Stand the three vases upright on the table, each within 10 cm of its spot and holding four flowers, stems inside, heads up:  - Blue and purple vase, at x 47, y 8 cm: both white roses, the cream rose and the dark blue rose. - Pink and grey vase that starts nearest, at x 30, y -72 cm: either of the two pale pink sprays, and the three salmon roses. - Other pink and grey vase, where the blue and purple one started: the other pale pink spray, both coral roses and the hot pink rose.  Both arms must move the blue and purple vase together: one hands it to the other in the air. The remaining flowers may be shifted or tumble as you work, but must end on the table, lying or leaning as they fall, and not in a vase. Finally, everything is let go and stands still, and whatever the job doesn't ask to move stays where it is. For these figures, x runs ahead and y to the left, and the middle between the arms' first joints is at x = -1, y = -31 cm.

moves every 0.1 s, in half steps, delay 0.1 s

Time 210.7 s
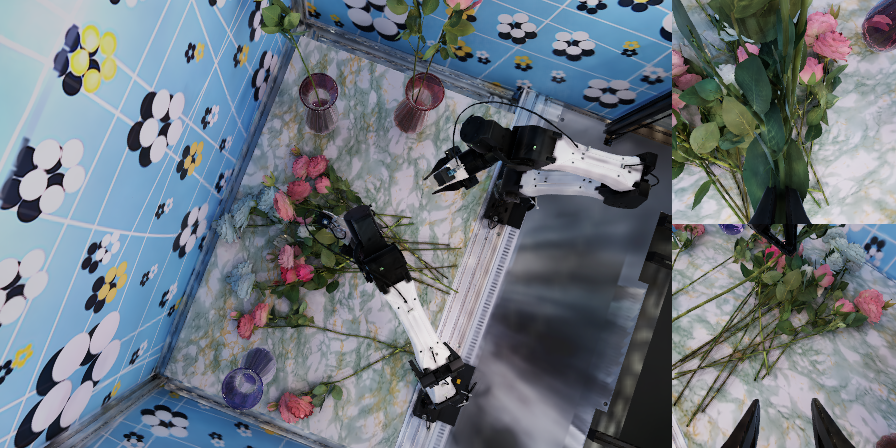C586 R560746290435566463450499586035 L511753266473590534548482586005

hold
L490506478503498501496
L480510454504494500496
L470508434509490500496
L456492432517488503496
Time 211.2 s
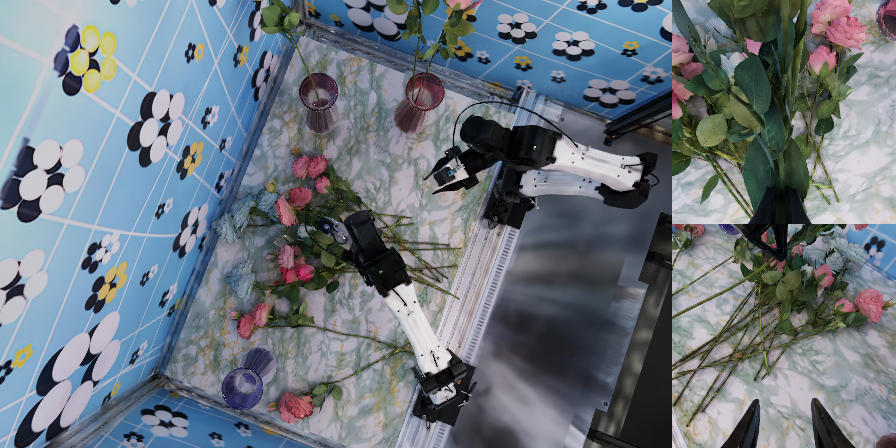C586 R560746290435566463450499586035 L512756261474591531547484587005

L454488438520490504496
L459492442521492503496
L462498445519494502496
L461504443519494502496
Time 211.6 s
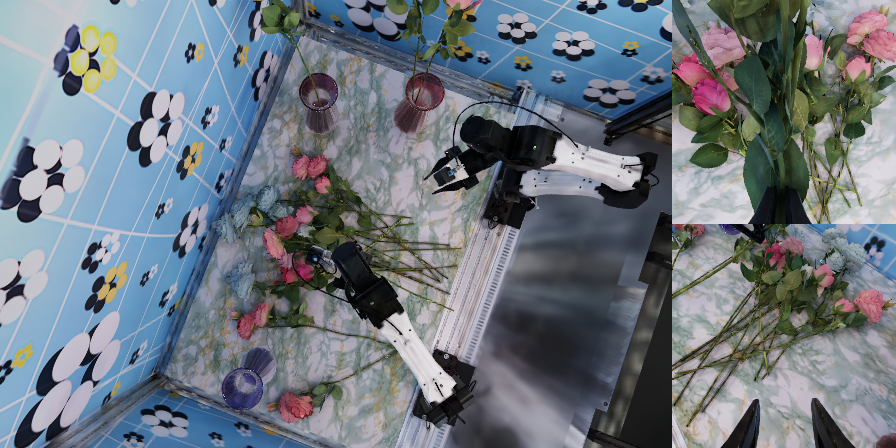C586 R560746290435566463450499586035 L505757246470590533540481590005

L472498469516496501496
L471498467516496501496
L469498464516496501496
L468506442516496501496
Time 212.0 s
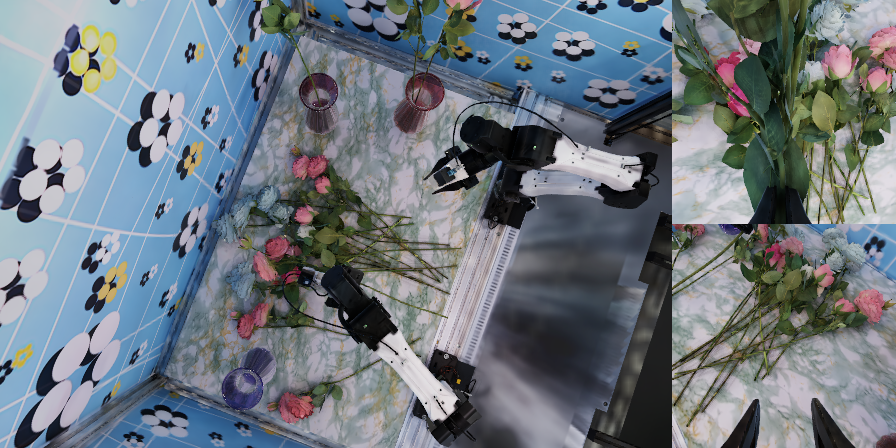C586 R560746290435566463450499586035 L500758236468588535536477591005

L471500459514496502496
L473496462516498501496
L471498463517498503496
L469506446518496500496
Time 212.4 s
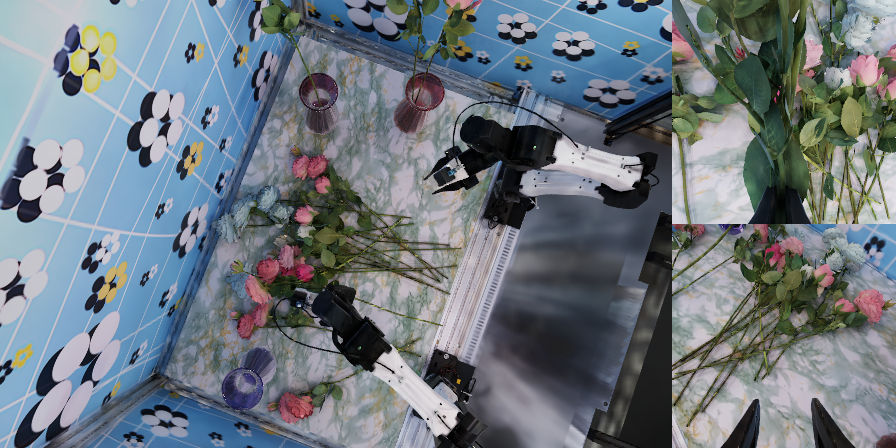C586 R560746290435566463450499586035 L496759225466587536531474592005

L474502459513496500496
L472504465513498500496
L472512465515500499496
L476520465514500497496
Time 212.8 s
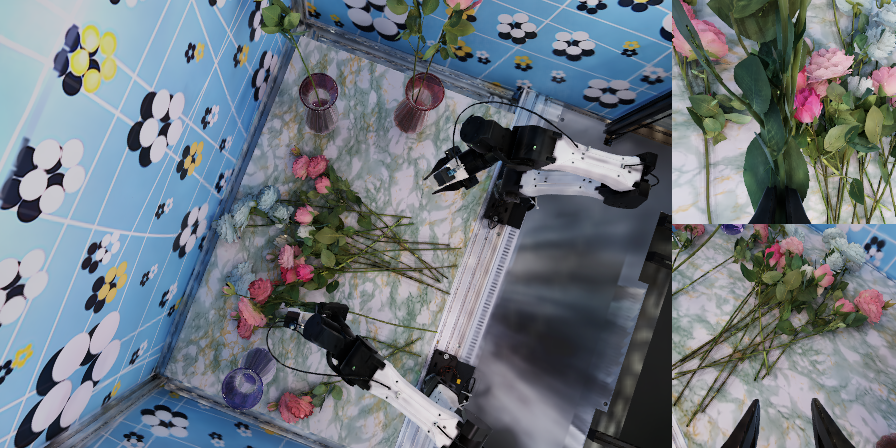C586 R560746290435566463450499586035 L491761215464586537526471592005

L474540470511500495496
L478556491510504493496
L486548507510506493496
L486568511507504488496
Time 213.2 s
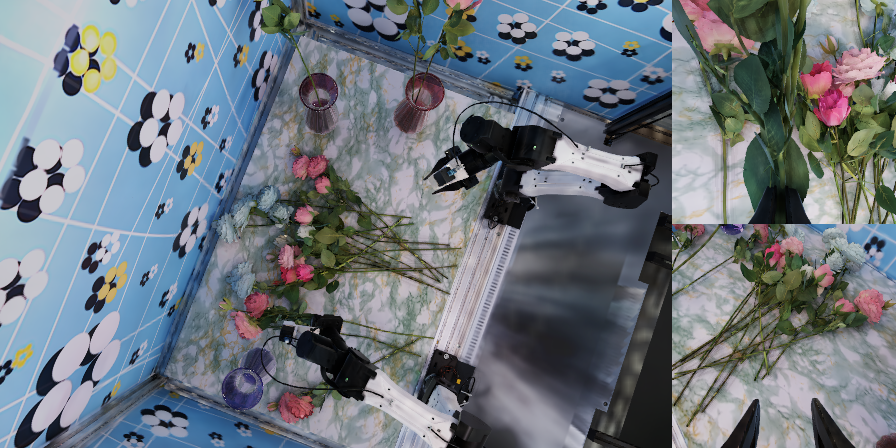C586 R560746290435566463450499586035 L489766208465586537522469592005

L486578516506504486496
L487578515505504487496
L490574512505502487496
L490562512506502488496
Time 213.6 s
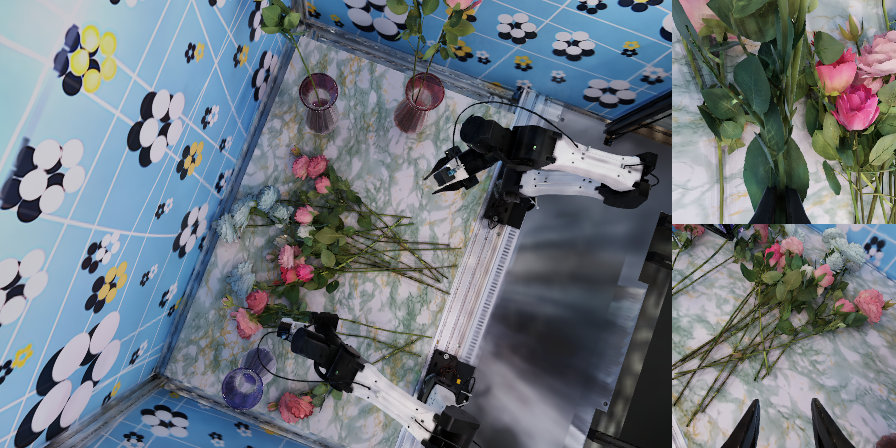C586 R560746290435566463450499586035 L488777208471588537521468592005

L491554513506502490496
L492542511505502491496
L496540511505502493496
L495538509505502493496
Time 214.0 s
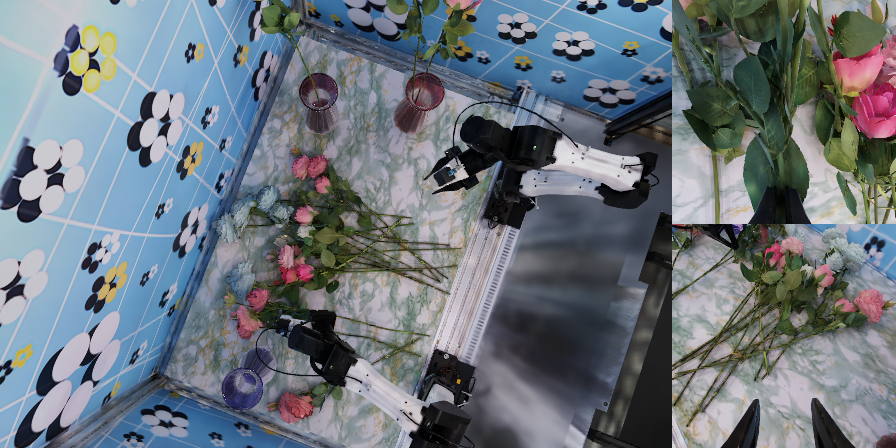C586 R560746290435566463450499586035 L487783208474589537520468592005

L497540508505502493496
L497542508505502491496
L499536507505502491496
L499532507505502493496
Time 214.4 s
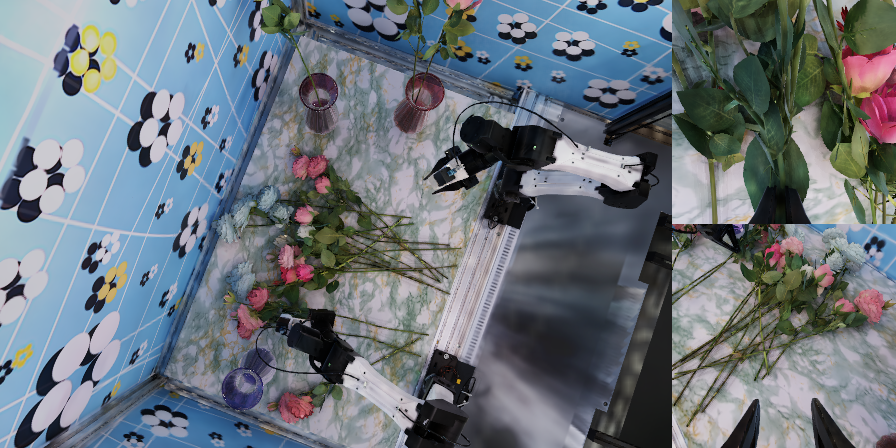C586 R560746290435566463450499586035 L486786208474589537520468592005

L499534507505502493496
L499536507505502491496
L501534506505502491496
L501528506505502493496
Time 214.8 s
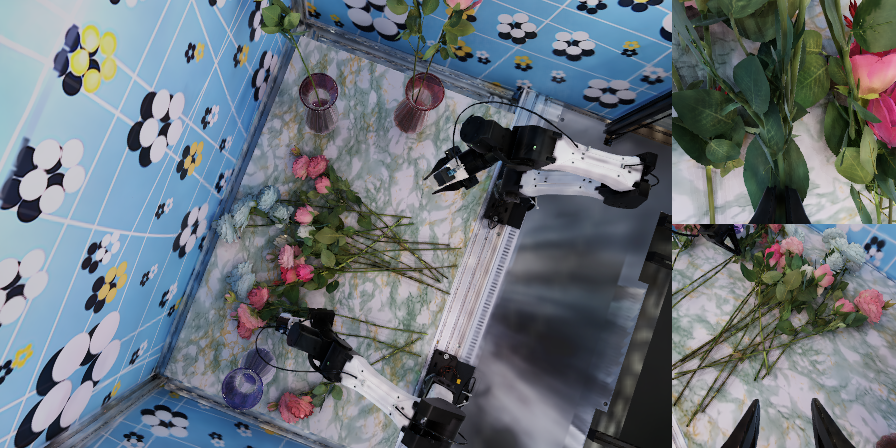C586 R560746290435566463450499586035 L486788209475590537520467592005

L501522506505502493526
L501520506505502493526
L501520506504500494519
L501520506504500494500
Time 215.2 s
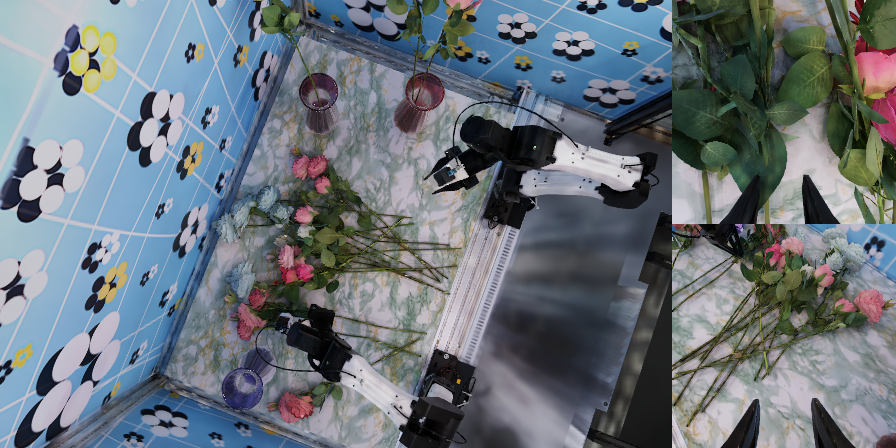C586 R560746290435566463450499586035 L486789209475589537520467592029

L503518505504500494500
L502512504
L501504502
hold
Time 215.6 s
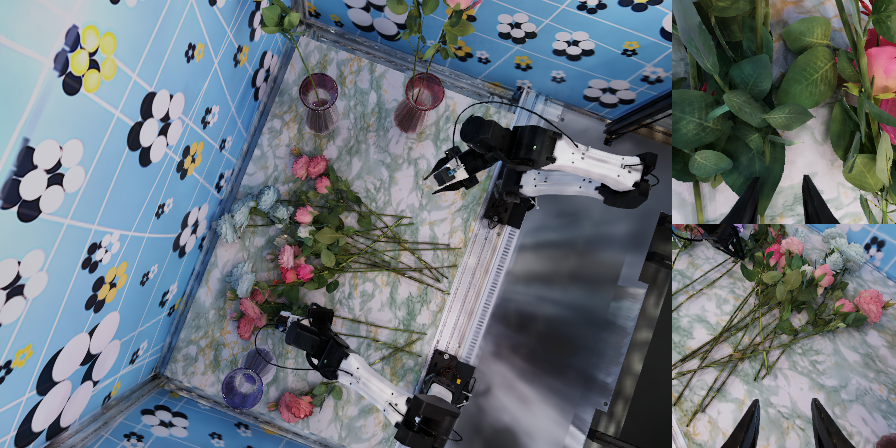C586 R560746290435566463450499586035 L486791209478589539520465592029

hold
hold
hold
R494504492500508496500 L506480490
R489510486499516489500 L511460481
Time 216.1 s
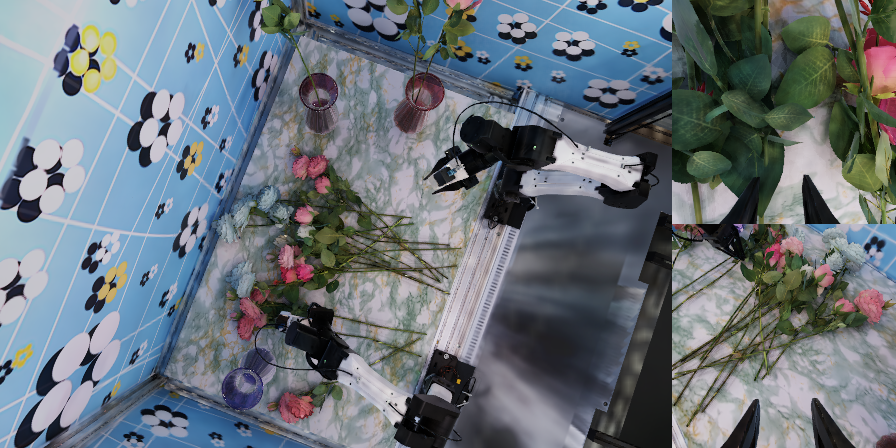C586 R560746290435566463450499587035 L486791209478589539520465591029

R481514480498526483500 L519434471498500501500
R475518481498536479500 L524408466500502504500
R471516492498536481500 L522406472501506506500
R466516494499544480500 L526408476497514512500
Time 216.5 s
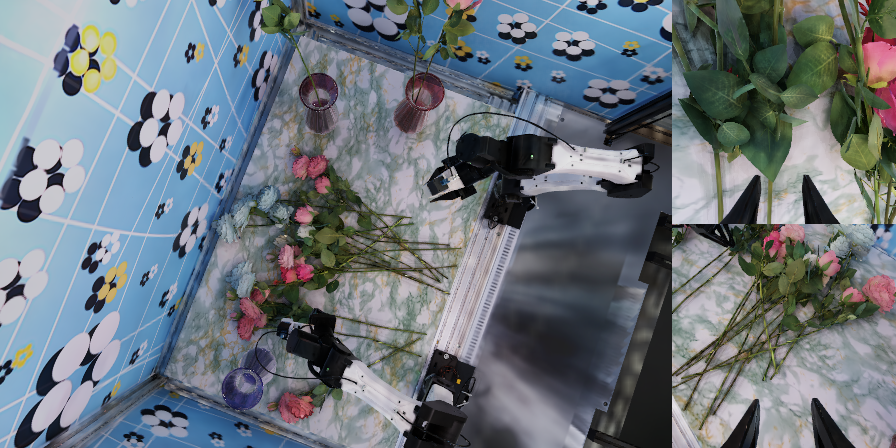C586 R560749285438571466454502589035 L488787206479590538517465592029

R461510492499550480500 L534416479494522516500
R455506484501554479495 L543422484489532523500
R451502482501558479495 L546426484488540530500
R454506487500560478500 L550436484485544534500
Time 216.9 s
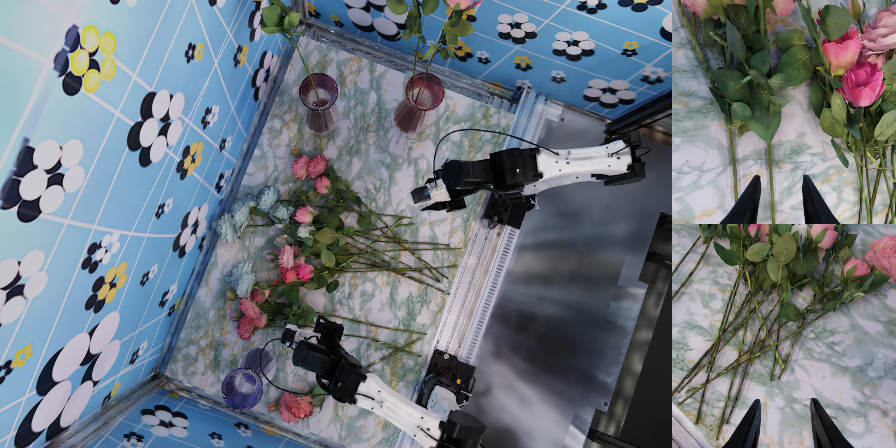C586 R556754280445580478473508596033 L492773203474588540529467590029

R458510487499562476500 L554448483481546534500
R464514486501562475500 L553452485479546535500
R467514483501560475500 L551450486478546537500
R469516482501558475500 L550450484480546536500
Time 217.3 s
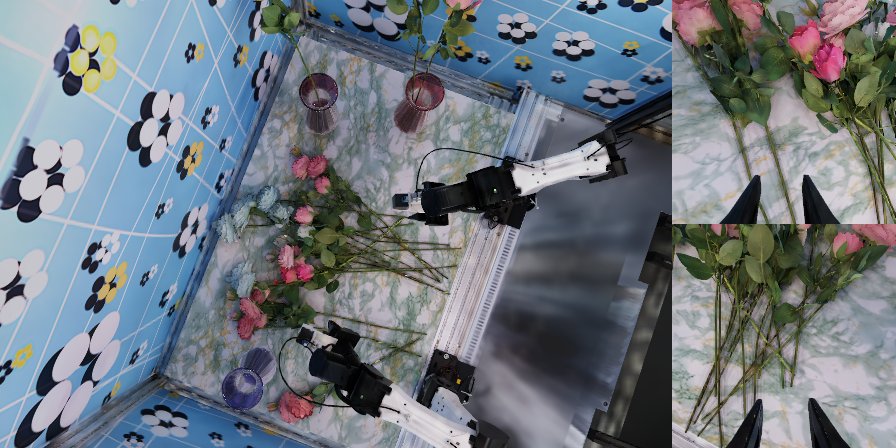C586 R550757275453588490498510599031 L499765202468585542551478583029

R472516483502558472500 L548452485482546536500
R473518480502558472494 L547458486491546531500
R476520478503556470494 L546466489498548528500
R481522478503556470495 L548472494509550522500
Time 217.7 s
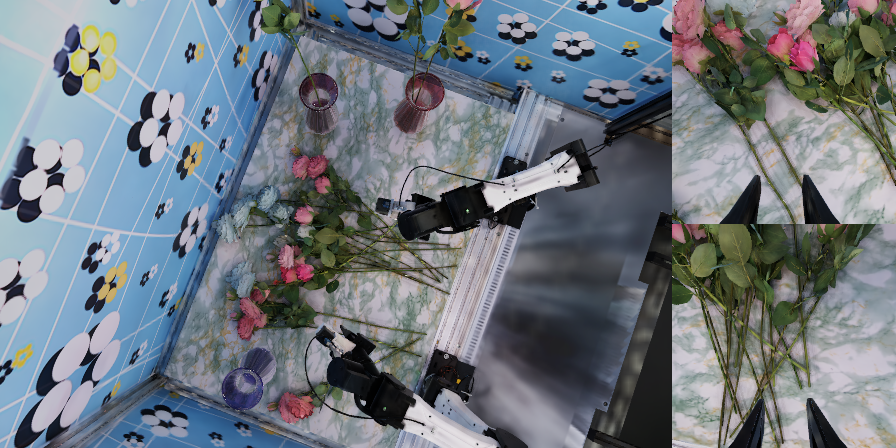C586 R545760270463593498520510597029 L505758200463582544568491573029

R483524479505554469500 L548472499518552518500
R489532483506550471500 L550470502523554515500
R493538486507544472500 L554468510528558516500
R498552496506532479500 L555468513529560515500
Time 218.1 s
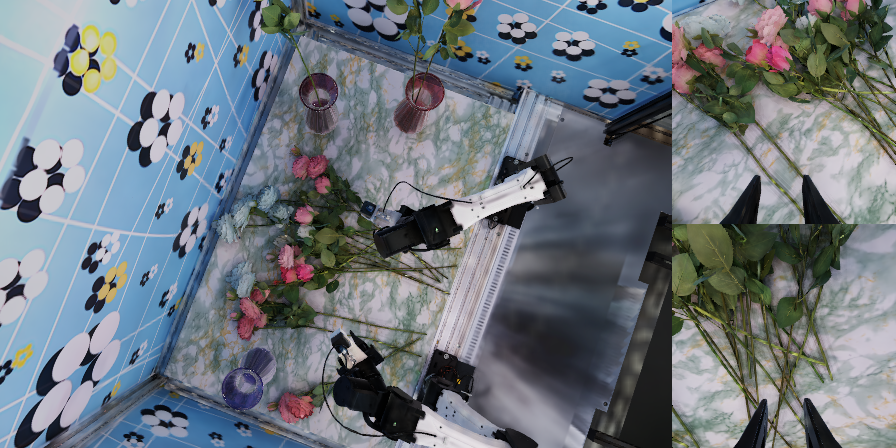C586 R540764264479598505546506588024 L511754198467575557583494555029

R500556504506522486500 L558468514529558515500
R503544505505514491500 L550472516524546513500
R501546506504508494500 L552472515524546513500
R497548504505504496500 L553472512524546513500
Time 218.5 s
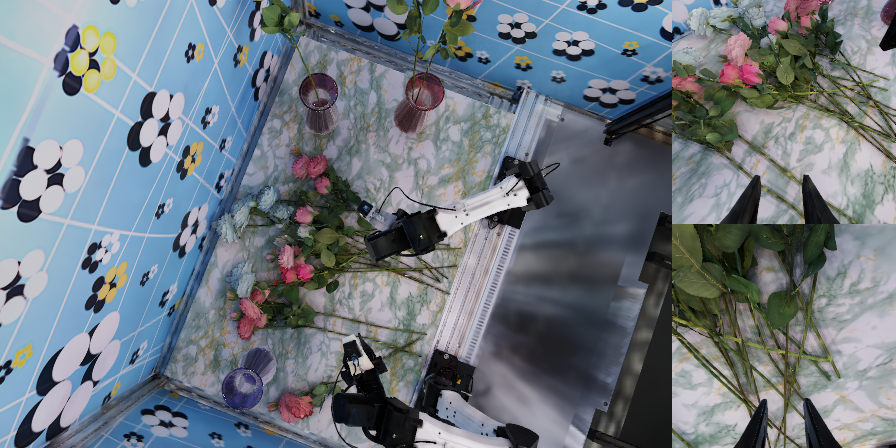C586 R540770264485599508555502583024 L516751198478566572593493535029

R497544504505504496500 L546474509522540509500
R495532504505504496500 L545476509521538507500
R495520504505504496500 L543474510521534507500
R500518504505502496500 L540470509520532510500
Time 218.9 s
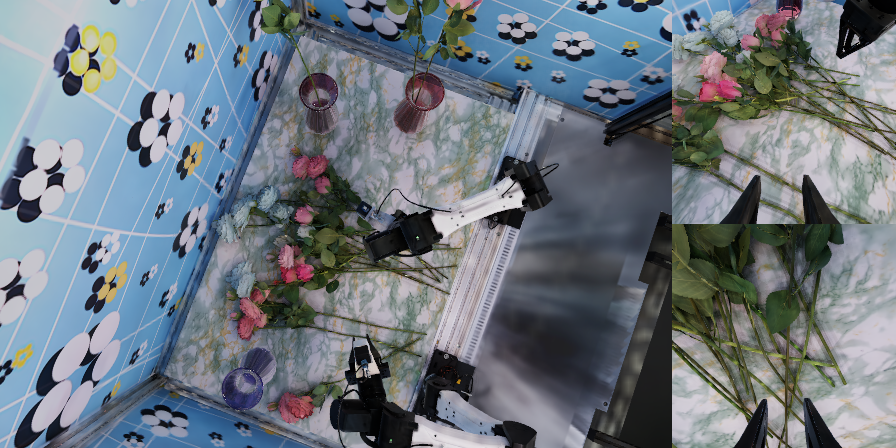C586 R539774263485599508556502583024 L521750198488559580598494519029

R501516506505502496500 L536466509520530510500
R501514506505502496500 L533466508520530508500
R503516507505502496500 L532466507520528508500
R503514507505502496500 L529468506517524507500
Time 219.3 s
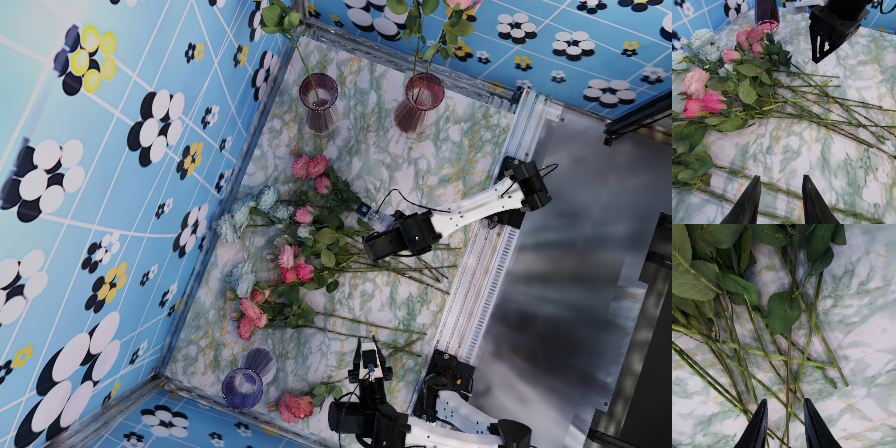C586 R539774263485599508556502583024 L524749198496554584600496507029

R503510505505502496500 L528470507514518506500
R503504505 L521472507512512506500
R500500504 L516474506511508504500
R499496503 L513476505510506502500
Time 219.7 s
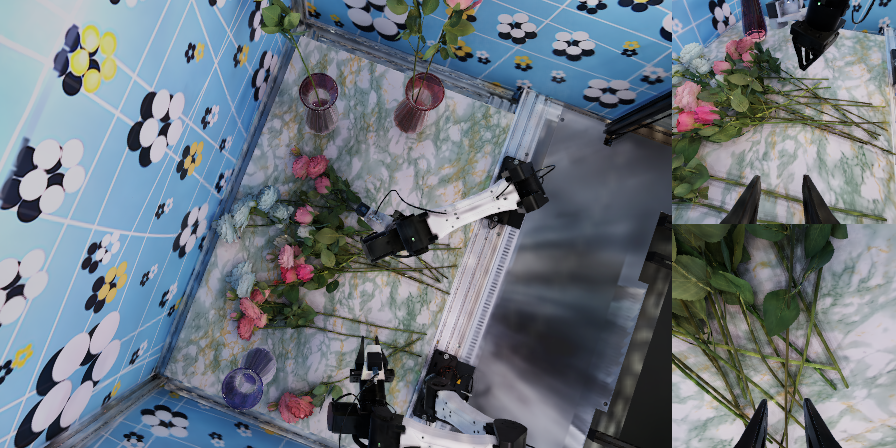C586 R539777263487599509556500583024 L526748198501551586600499499029

R499494503 L512478506507504501500
R499494503 L509482505506502499500
R498496501 L508488503
R497494499 L505492502
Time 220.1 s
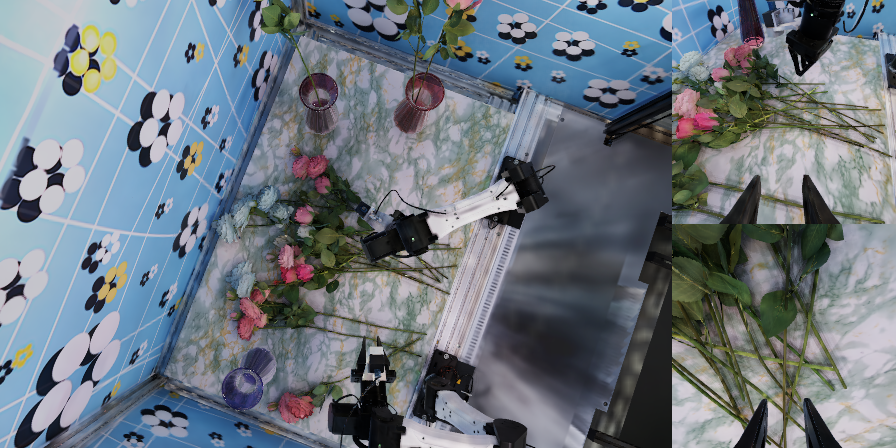C586 R539777264488599510557499582024 L527746198502548588600499498029

R497496499 L503494501
R497496499 L500496500
hold
hold
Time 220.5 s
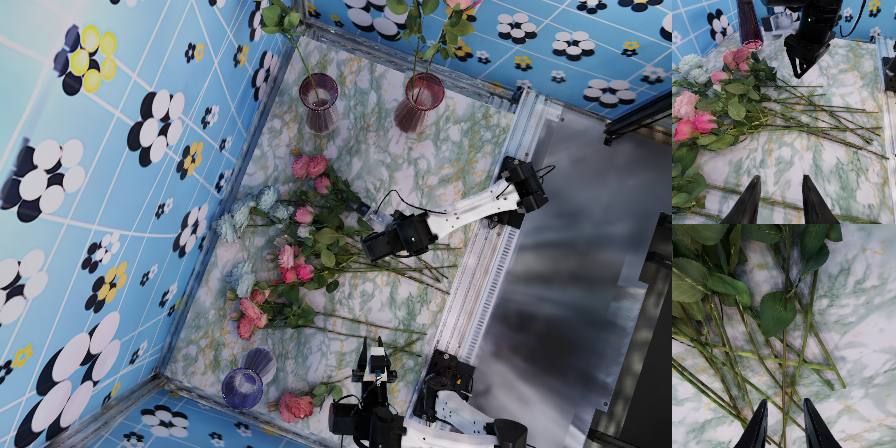C586 R539776264488599510557499582024 L528745198503547588600499497029

hold
hold
R496510502498500501490
R493522503498500501490
R492544506498502501495
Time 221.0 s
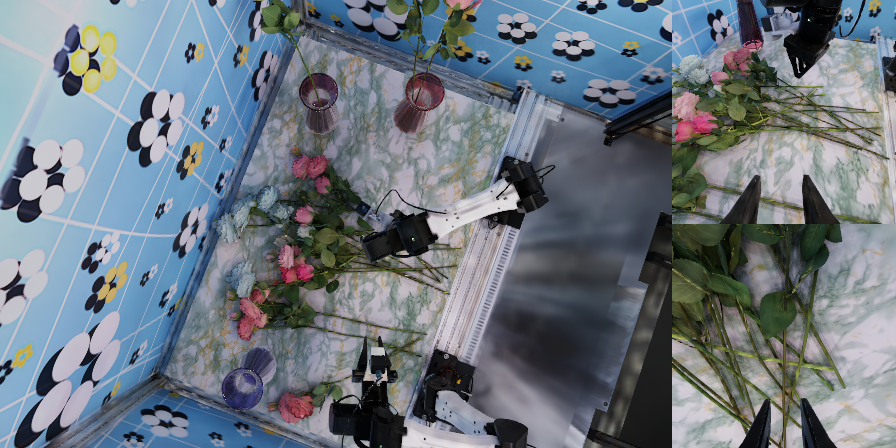C586 R539776264487599510557499582018 L528745198503547588600499497029

R493564508
R495574507
R489572505
R490566503
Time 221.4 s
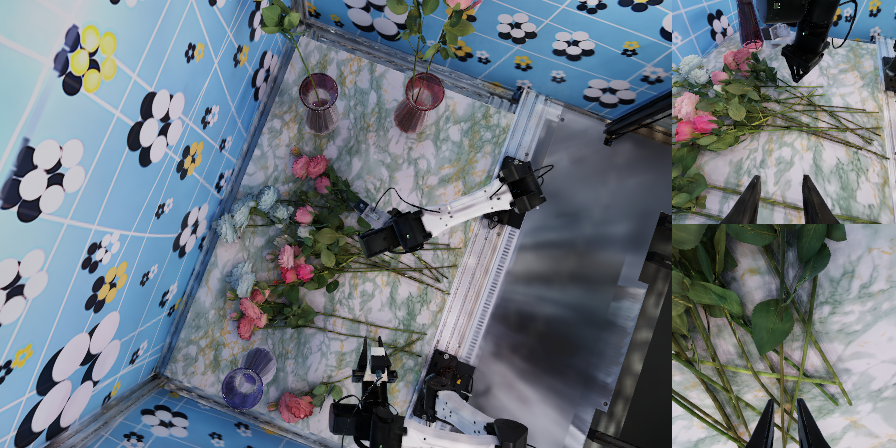C586 R538783266488599510559499581015 L528745198503547588600499497029

R492558502
R496544500
R497540499
R499538498
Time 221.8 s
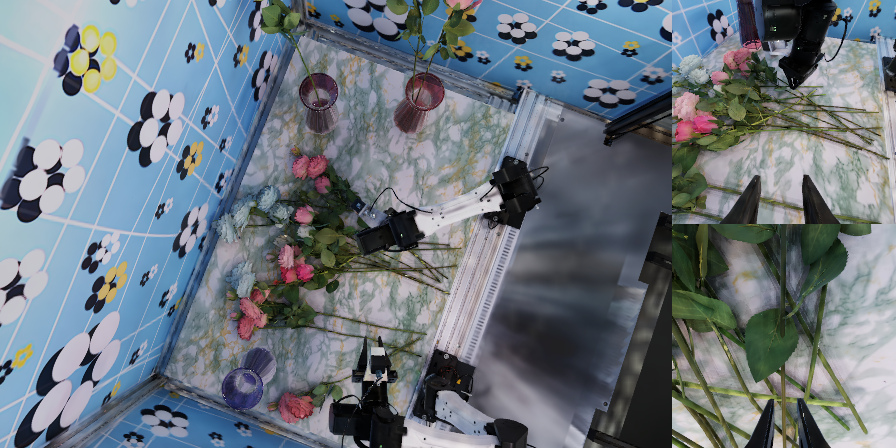C586 R536789267487599510559500580015 L528745198503547588600499497029

R504536498
R504538500
R505536502
R505538502
